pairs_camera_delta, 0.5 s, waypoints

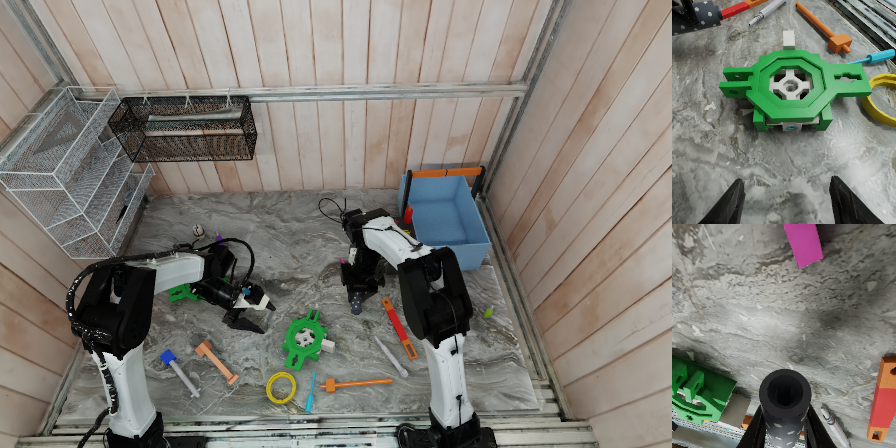R 51 188 931, -15 79 60, 98 6 17, 27. L -177 238 918, 78 56 27, -34 75 -57, 61. Camera 903, -3 -63 -78

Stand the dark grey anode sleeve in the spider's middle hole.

R: position x=-46 y=-12 z=-26 rotation rx=+24.4 ry=+1.7 rz=-11.8 grip=-27 | L: position x=-12 y=+1 z=+0 rotation rx=+0.5 ry=-2.6 rz=+3.5 grip=-1
